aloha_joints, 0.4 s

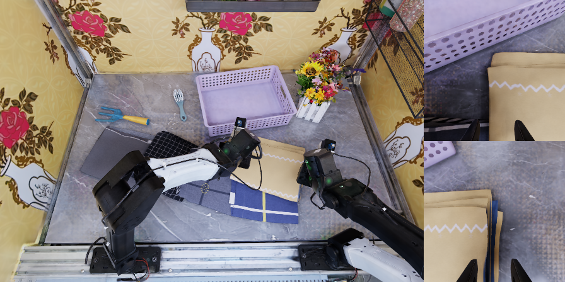R joints 23 57 24 -22 20 35, 252 -268 70, 64 -13 -76, -31 -95 -9, 34. L joints -53 109 69 -14 -18 -31, 324 -42 76, 60 -27 -76, -31 -95 9, 35. Camera -86 44 839, 51 0 -86, -1 -100 -1
[-0.927, 1.897, 1.207, -0.244, -0.313, -0.547, 0.38, 0.406, 1.001, 0.427, -0.382, 0.353, 0.610, 0.37]

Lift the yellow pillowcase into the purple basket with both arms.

[-0.925, 1.913, 1.209, -0.231, -0.312, -0.546, 0.37, 0.397, 1.017, 0.413, -0.350, 0.352, 0.603, 0.37]
